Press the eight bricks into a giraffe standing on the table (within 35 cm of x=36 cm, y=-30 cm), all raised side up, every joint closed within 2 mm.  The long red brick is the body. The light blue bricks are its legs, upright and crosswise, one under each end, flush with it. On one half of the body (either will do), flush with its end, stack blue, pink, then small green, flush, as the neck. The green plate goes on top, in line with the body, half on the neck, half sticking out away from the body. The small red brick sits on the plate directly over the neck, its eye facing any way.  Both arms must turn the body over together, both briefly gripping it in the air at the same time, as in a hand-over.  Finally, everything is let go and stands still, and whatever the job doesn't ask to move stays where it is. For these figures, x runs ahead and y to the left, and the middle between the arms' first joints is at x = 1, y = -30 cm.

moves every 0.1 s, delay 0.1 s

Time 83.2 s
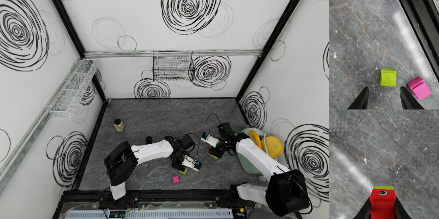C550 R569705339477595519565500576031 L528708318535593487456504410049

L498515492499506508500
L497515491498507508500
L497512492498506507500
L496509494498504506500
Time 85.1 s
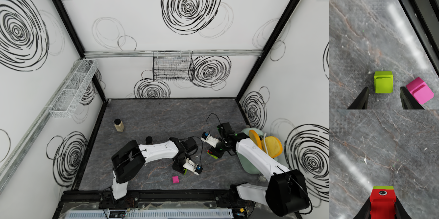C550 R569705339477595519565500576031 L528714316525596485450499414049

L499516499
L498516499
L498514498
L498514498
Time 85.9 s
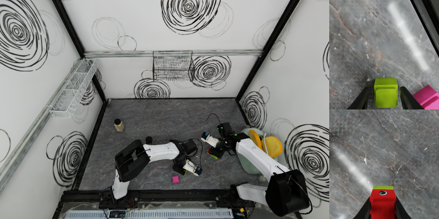C550 R569705339477595519565500576031 L528720316525596485450499414049

L497506498
L497506498
L497506497
L497505497
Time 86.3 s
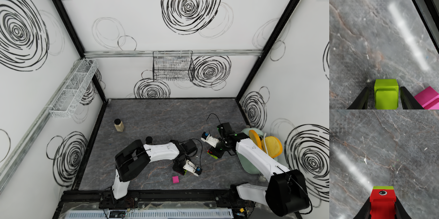C550 R569705339477595519565500576031 L528720316525596485450500414049

L498503498
hold
hold
hold
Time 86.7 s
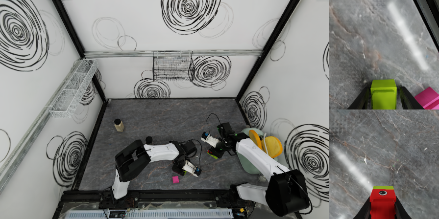C550 R569705339477595519565500576031 L528721316525596484450499414049

L500500499499499500460
L500500499499499500460
L500500499499500500470
L500500499500500500471
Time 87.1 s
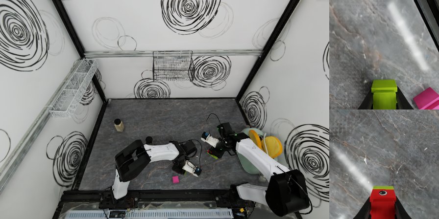C550 R569705339477595519565500576031 L528721316525596485450499413030

L500500499500500500471
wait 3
L500491500500495500490
L499482499500490500490
L496474498500483500490
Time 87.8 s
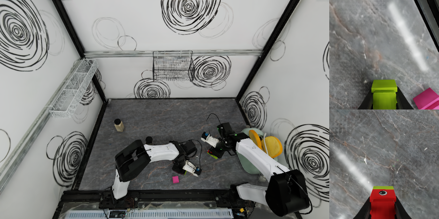C550 R569705339477595519565500576031 L528721316525596484452498412030

L494466498501479499490
L488465496503476499490
L484469495503474499490
L479479492503473500490
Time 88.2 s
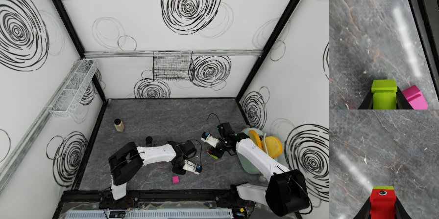C550 R569705339477595519565500576031 L526715313528595488469497405030

L479485493503473500490
L486488498504479500490
L491489502505481498490
L494489503505483497490
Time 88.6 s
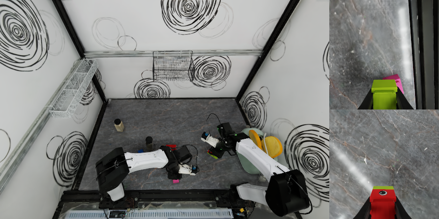C550 R569705339477595519565500576031 L519713308527596492490495401030

L492491502505484498490
L495489503505486497490
L499489506506490497490
L500491506506491497490
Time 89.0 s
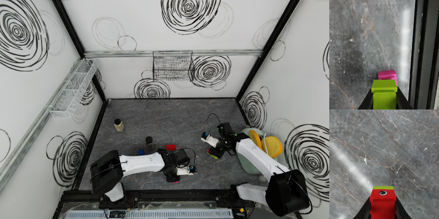C550 R569705339477595519565500576031 L515713306526596496503495400031

L501493505506492497490
L501495503505492497490
L501495503505492496490
L503492505506494496490
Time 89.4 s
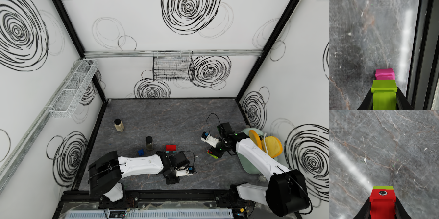C550 R569705339477595519565500576031 L514714304526597498510495401031

L504490507506496496490
L506488509506497496490
L506488510506498496490
L505488509506498496490
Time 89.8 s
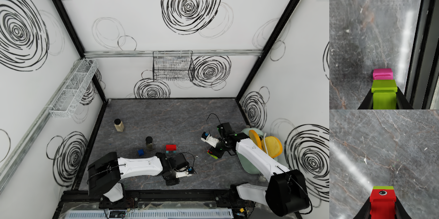C550 R569705339477595519565500576031 L514715303526597499513495401031

L505488509505498496490
L505490508505499496490
L504493506503499498490
L503496503
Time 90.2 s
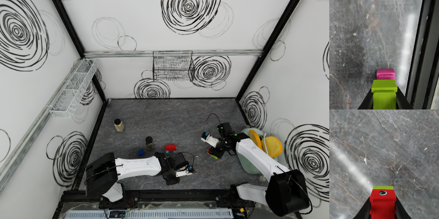C550 R569705339477595519565500576031 L514713305529596502514498401031

L502498502
L502498501
L502498501
L502498500
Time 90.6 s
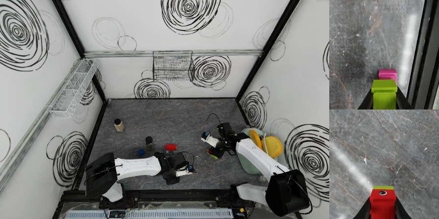C550 R569705339477595519565500576031 L515712305529596504514500401031

hold
hold
hold
hold
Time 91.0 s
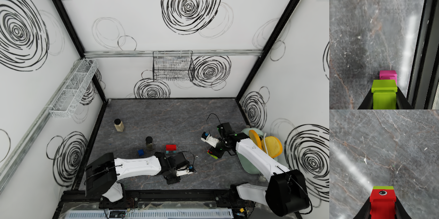C550 R569705339477595519565500576031 L515712305529596504514500401031

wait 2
L500503498
L501504497
L502507496
L503509496
L502510497
L501510498
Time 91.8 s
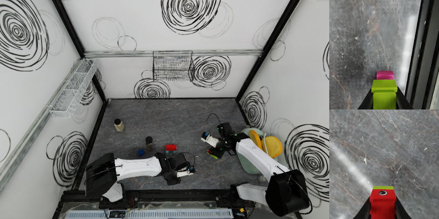C550 R569705339477595519565500576031 L516712304530595504514499401031

L499509499
L498509499
L497509500
L497509499
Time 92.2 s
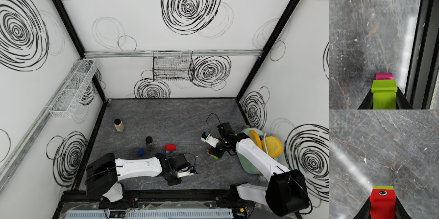C550 R569705339477595519565500576031 L517712304530595504514499401031

L497509499
L497507499
L498504500
hold
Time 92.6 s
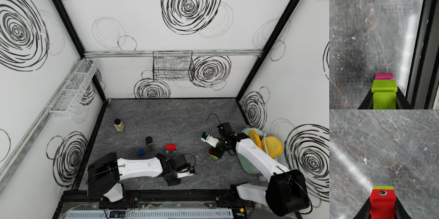C550 R569705339477595519565500576031 L516714304529596504514499401031

hold
hold
hold
L499500500499500501490
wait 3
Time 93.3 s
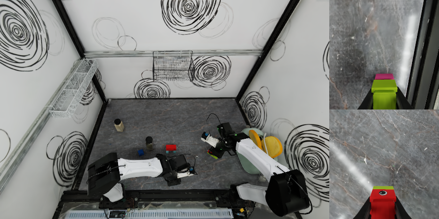C550 R569705339477595519565500576031 L516714304529596504514499401031

hold
hold
hold
hold
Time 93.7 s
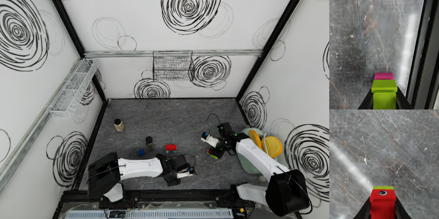C550 R569705339477595519565500576031 L515715304528596503514499401031

L502498501
L502498501
L502498501
L502498501
L501498501
hold
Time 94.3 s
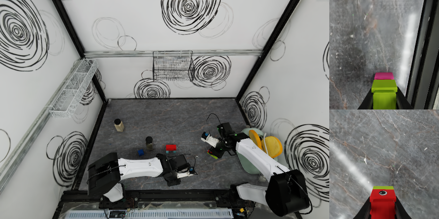C550 R569705339477595519565500576031 L516714304528596503514499401031

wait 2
L499504499500500501490
L498508499499500503490
L497509499499500503490
L497509499498500503490
L496508498499500503490
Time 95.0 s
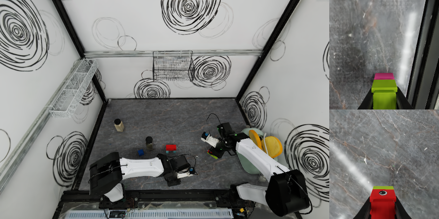C550 R569705339477595519565500576031 L515716304526596503514499401031

L493511498498500505490
L484519495497500509490
L476527493497500512490
L469533491496500515490
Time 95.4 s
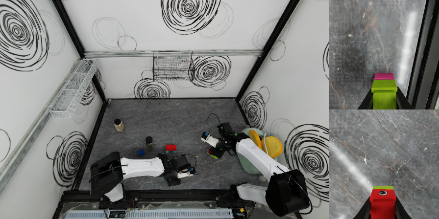C550 R569705339477595519565500576031 L516716304525597502514499401031

L462536489495500518490
L462535488495500517490
L463535489495500517490
L463535488495500517490
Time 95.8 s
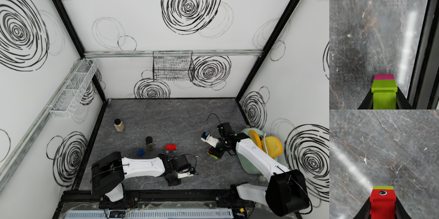C550 R569705339477595519565500576031 L516717304525597502514499401031

L463534488495500517490
L473522491496500512490
L482510494498500507490
L492498497499500502490
L502485499500500497490
L501486499
L501487499
L502490500
L501493500
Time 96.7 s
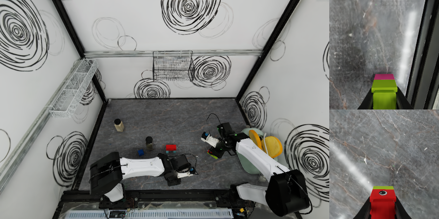C550 R569705339477595519565500576031 L515715304525597502514499401031

L501493500
L501494500
L501494500
L501496500
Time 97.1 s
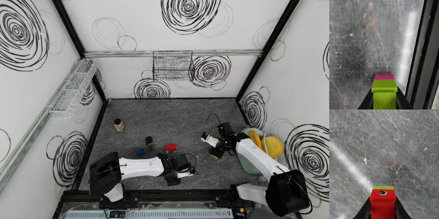C550 R569705339477595519565500576031 L515714304526596503514499401031

hold
hold
hold
L491492504500499500490
L482484509500498500490
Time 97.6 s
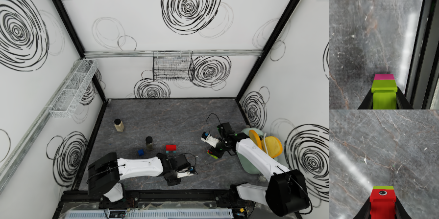C550 R569705339477595519565500576031 L515713304527596503514499401031

L470483515500496500490
L462488517500497500490
L456498515499498502490
L464508505497500505490
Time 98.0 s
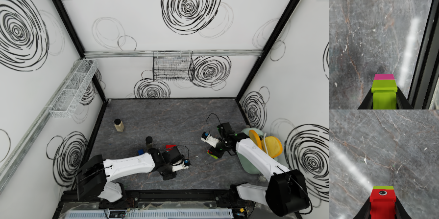C550 R569705339477595519565500576031 L507705312531595508522501402031

L465510504497501505490
L464508506497501504490
L455507511497499503490
L465505506497501502490
